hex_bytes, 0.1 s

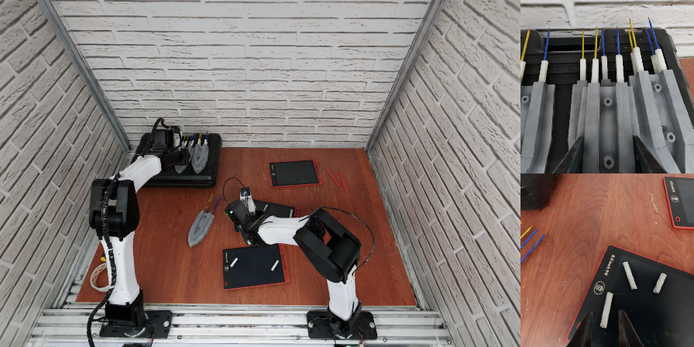R -41 851 491, -9 68 72, 99 -2 15, 22. L -316 792 730, 8 70 71, 100 -5 -7, 42. Camera 910, 1 78 63, 100 -1 0

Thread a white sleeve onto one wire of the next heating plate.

7D77FC82F7CF800834C377F67F68057F58077F4FFF
